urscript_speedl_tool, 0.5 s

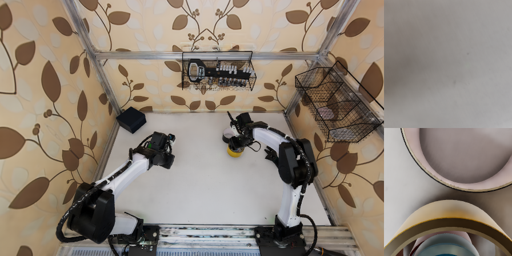R 239 824 563, -12 95 30, 94 1 34, 62. L -122 769 444, 20 88 44, 91 0 -42, 22. Camera 888, -1 77 64, 100 1 0

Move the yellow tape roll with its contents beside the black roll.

speedl(in_tool([-0.002, 0.000, 0.006, 0.00, 0.01, 0.00]), a=5) # right
rq_move(0) # right
speedl(in_tool([0.000, 0.000, 0.000, 0.00, 0.00, 0.00]), a=5) # left
rq_move(198) # left
